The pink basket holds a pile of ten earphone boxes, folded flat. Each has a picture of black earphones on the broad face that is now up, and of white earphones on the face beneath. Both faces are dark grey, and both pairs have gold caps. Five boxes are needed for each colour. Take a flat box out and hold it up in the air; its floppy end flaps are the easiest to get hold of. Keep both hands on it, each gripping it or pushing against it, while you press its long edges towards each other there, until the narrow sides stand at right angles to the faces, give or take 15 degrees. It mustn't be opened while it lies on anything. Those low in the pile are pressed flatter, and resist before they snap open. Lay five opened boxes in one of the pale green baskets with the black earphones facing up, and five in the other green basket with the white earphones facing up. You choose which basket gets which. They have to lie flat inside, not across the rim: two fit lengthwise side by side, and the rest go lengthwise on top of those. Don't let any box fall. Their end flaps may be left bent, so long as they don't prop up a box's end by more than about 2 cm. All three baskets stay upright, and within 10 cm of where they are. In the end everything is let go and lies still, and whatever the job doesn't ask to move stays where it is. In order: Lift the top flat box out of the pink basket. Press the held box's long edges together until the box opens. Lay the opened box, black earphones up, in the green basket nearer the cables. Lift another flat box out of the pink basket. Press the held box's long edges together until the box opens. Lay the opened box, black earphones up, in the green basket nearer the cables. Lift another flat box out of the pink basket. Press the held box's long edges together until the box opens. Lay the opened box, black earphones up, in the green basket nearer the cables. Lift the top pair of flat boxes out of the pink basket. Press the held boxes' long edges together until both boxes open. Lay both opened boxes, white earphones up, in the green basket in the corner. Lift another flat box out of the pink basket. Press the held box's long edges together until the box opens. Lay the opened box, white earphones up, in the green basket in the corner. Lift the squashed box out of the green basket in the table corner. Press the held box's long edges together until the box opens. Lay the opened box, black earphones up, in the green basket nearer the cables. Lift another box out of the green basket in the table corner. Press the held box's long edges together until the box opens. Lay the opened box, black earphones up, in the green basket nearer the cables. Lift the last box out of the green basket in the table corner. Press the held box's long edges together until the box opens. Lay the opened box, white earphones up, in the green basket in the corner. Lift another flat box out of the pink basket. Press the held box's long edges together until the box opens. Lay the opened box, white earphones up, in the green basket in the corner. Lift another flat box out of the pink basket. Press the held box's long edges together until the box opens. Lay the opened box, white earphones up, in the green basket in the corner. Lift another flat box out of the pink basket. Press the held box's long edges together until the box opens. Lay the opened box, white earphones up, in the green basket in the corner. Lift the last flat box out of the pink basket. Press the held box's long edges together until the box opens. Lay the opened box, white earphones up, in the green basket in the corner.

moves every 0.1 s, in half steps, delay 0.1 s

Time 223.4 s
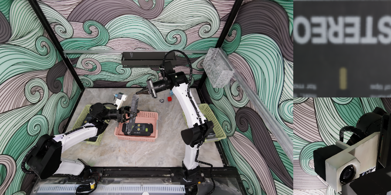C549 R481617363405530488531569434001 L485635345599487497489433427071

L498496495498504499495
L499498493500504500495
L500498496500504500506
L500498496
L500498496
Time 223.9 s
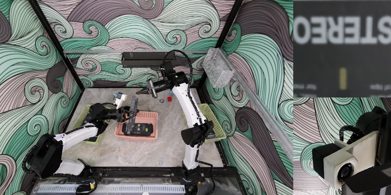C549 R482617363405530488530568434001 L485635345599486497488432427071

L500498496
L500498496
hold
hold
R497496501504500502515 L501498498
R499494502504500502515 L501496498
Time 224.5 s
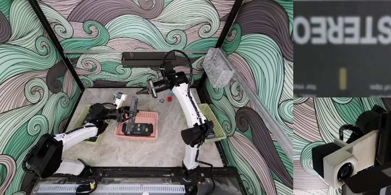C549 R482617363405530487530568434003 L485634345599486495487432428071

R531498515504506500510 L471512502499496502500
R563506526506512497500 L443528507497490501500
R588526547521518487500 L431538546493474505500
R599548564531522476500 L439530578492460507500
R600582571542522461500 L448528615491446516500
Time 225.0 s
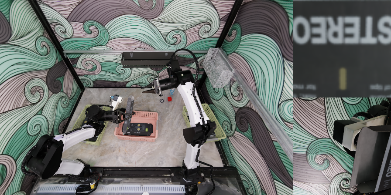C549 R490614367404526493525576441015 L477641348599489499492429430071

R601614581547524448500 L450540644486434525500
R615632582551522437500 L438554658485426535500
R628634578553520429500 L424570662484424546500
R641616564559512423500 L409592644478426556500
R649608553558508420500 L395604627473430565500
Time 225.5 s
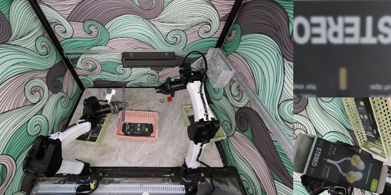C549 R511631381413547515538584461015 L466647371594505533526425439071

R656602536554500415500 L381604594469440572500
R663600524547496414500 L372600571468446578500
R665598511540492410500 L361602537463456583500
R668600502531490410500 L353606510457464586500
R670596486524484408500 L346610477449474588500
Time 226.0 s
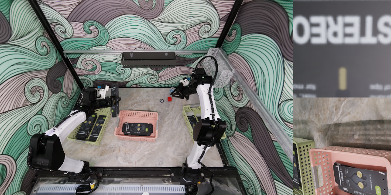C549 R538649388438571533571569485015 L446660389569544558569436467071

R670592478518482409500 L344610451444482588500
R672592462509478409500 L346610419438494587500
R669590450503476412500 L348608395433502584500
R666584439496472413500 L352604375427512578500
R665582429487470415500 L359596358424520575500
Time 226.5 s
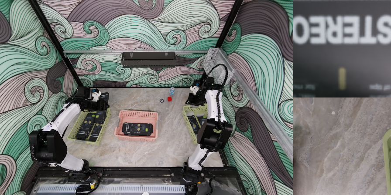C549 R567667383469588535595532502015 L419677382534584543594467490071

R620554445488478434500 L398566387442520555500
R575528464491488454500 L437534420462516536500
R539506478493496471500 L467510452478512522500
R524498481494500478500 L478504470485508515500
R519500478493504484500 L481502476488506514500
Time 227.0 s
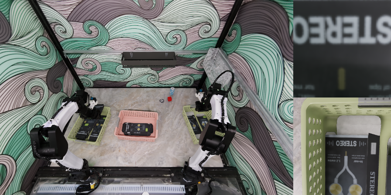C549 R583675378489594532599507514015 L406687369516597519598486489071

R516500479492506486500 L481500480489504512500
R512502482492506489500 L484500484492504510500
R509504484493504492500 L490500490494502506500
R505508487493504496500 L495500493
R500506491494502499500
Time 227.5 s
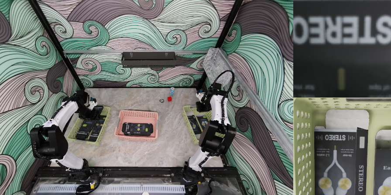C549 R585675376495595530599501514015 L404687367511598515599491487071

R498504495
R497502496
hold
hold
hold
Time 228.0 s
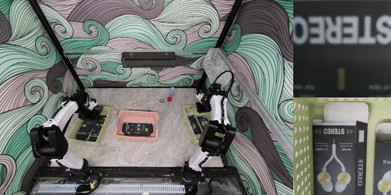C549 R585675375496596528599500513015 L404687366511598514599491487071

hold
hold
R501530535511502504540 L501520503
R502558567521502507540 L501540503
R501584597529502509538 L502560501
R501594617534500509518 L502574496
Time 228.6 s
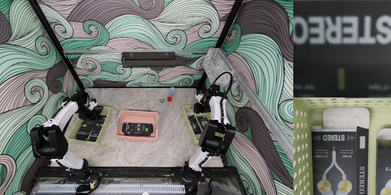C549 R585680378495595531599501512058 L404689367511598515599491487071

R503598618535500508510 L503572499
R503594611535500508500 L504568502
R504590591529500505500 L503560504
R503588577524500502500 L504554502
R501578560518500501500 L504546502
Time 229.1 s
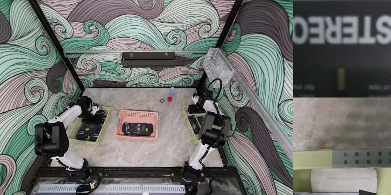C549 R585699392491590543599505511072 L404701366511599513599491487071

R500568546513498501500 L504542500
R500550537512498500500 L504538497
R501542528509498500500 L503538495
R499536522507498499500 L504528493
R498536517 L504520493
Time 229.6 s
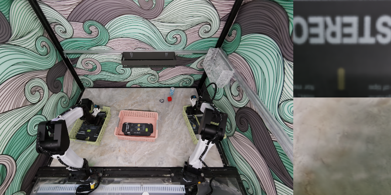C549 R585709397491588547599504511072 L404707367511598515599491487071

R496530511 L504514493
R497526510 L503514490
R497522510 L504514489
R497520510 L504514489
R497520510 L504512489
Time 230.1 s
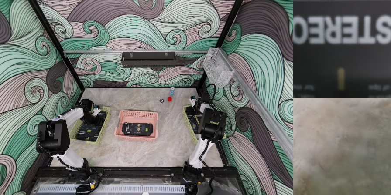C549 R585711398491587548599504511072 L404708367511598515599491487071

R498520508 L502508492
R498518508 L502504496
R497510505
R498502504
hold
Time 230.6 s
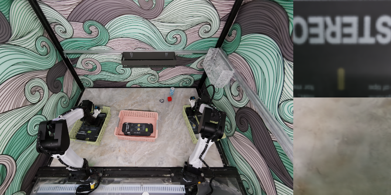C549 R585714399491587548599504512072 L404709366511598514599491487071

hold
hold
R499498502502500501473 L500500500500500500514
R499498502502500501473 L500500500500500500508
R500500500500500500485
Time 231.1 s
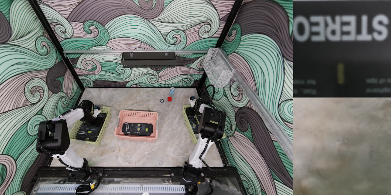C549 R585713399491587549599504512061 L404709366511598514599491488078

R500500500499500502485
R500498500499500502485
hold
hold
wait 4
R503500499498500499514
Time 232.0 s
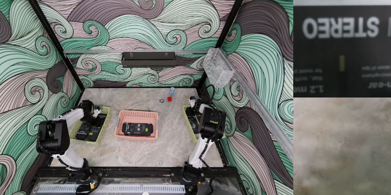C549 R584713399490587549599504512061 L404709366511598514599491488079

R503500499500500500507
R503500499500502500505
hold
hold
hold
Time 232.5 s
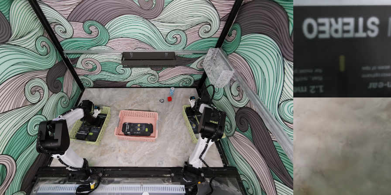C549 R584713399489587549599505512068 L404709366511598514599491488079

hold
R501500503
R500502504
R500500504
R502500505
R502500505
R502500505
R500500504
R500500504
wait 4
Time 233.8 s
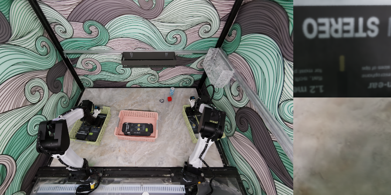C549 R584714400490587549599505511068 L404709366511598514599491488079

hold
R501498503501498498477
R501498503501498498477
R502498501501498498485
R500498500501500498485
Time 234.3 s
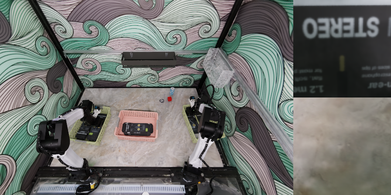C549 R584714400490587549599505511061 L404709366511598514599491488079

R500498500500500500485
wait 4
R503498495499500497490
R503500490498500495490
R506500485495500493490
R507500479493500492490
R504498480493498492490
R504498480495498493490
R504500480495498493490
R504500480494498494490
R504500480494498494490
R504500480494498494490
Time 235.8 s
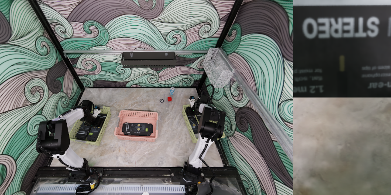C549 R584714400491587548599504512061 L404709366511598514599491488079

R504500480496500495490
R501500482
R499502486
R498502492
R497502496
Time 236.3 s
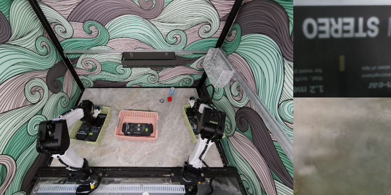C549 R585714398495588547599499512061 L404709366511598514599491488079

R497502496
R496502498
R496502498
R496502498
R496502498
R496502500
R496502500
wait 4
R500500500500500500514
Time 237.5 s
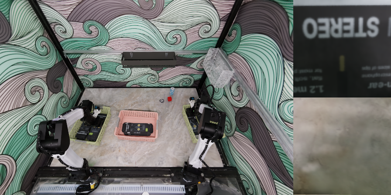C549 R585714397494588546599501512061 L404709366511598514599491488079

R502500501500500500507
R502500501500500500505
R503496506
R502496508
R502496508
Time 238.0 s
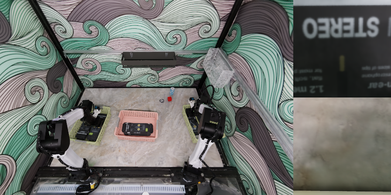C549 R584714396493589545599502512068 L404709366511598514599491488079

R502496508
R503494511
R503494515
R503494515
R502496513
R502500508
R502502505
R502502505
R502502505
R502504505
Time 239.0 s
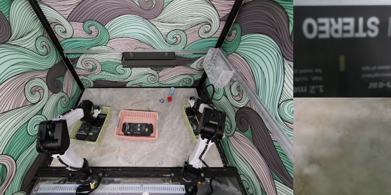C549 R585713398494588547599501512068 L404709366511598514599491488079

R501506503
R500508500
R498506499
hold
hold
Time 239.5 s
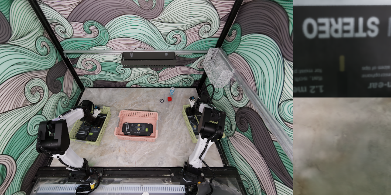C549 R585713398493588546599501512068 L404709366511598514599491488079

hold
R500500500498500499477
R500500500500500500477
R500500500500500500488
hold
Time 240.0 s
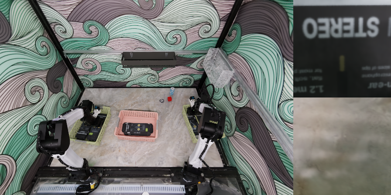C549 R585713398493588546599501512046 L404709366511598514599491488079

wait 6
R500480491498500499500
R503460481495500497500
R507450454486500497500
R513436432478500495500
R517430407472498493500
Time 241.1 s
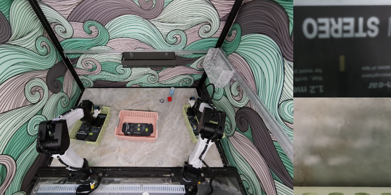C549 R584712395493591541599503511045 L404709366511598514599491488079

R522432391465498492500
R519450412473498494500
R512468441482498495500
R504478468490496497500
R505478482
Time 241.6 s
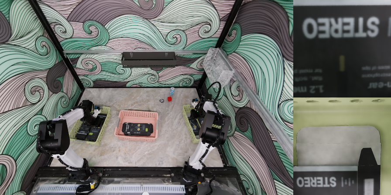C549 R587706381495597526599502510045 L404709366511598514599491488079

R508476490
R507476495
R505476498505498496500
R504480502
R504488502
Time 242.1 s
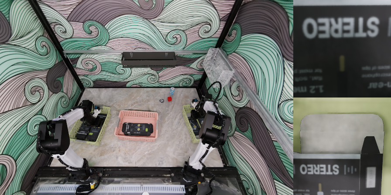C549 R586704380495597524599502512045 L404709366511598514599491488079

hold
hold
hold
R496508528504502500527
R492514555511502501527
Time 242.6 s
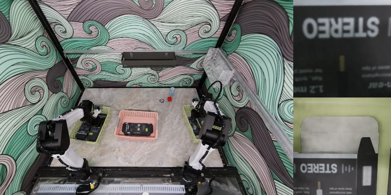C549 R587702380496597526599501513052 L404709366511598514599491488079

R490522577515502502514
R487536589517502502500
R482552577511500504500
R484556566509502505500
R487554552507502504500
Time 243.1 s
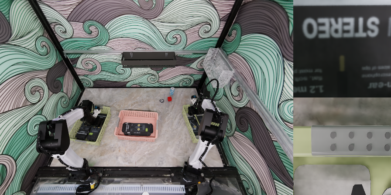C549 R587705391498595533599498513072 L404709366511598514599491488079

R488554542506502506500
R488548530504502505500
R489544524
R487542516
R485546510
